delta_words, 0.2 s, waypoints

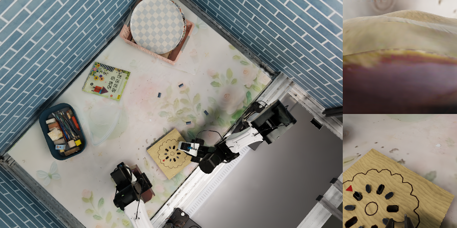R 41 1219 -34, -83 53 18, 24 5 97, 11. L -150 1186 -198, 1 100 -2, 84 1 55, 74. Camera 1283, 0 100 9, 100 0 0

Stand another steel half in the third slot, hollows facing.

R left 5 near 9 tipaway 1 ccw 1 tipleft 1 close 3 L right 0 tipaway 0 close 40
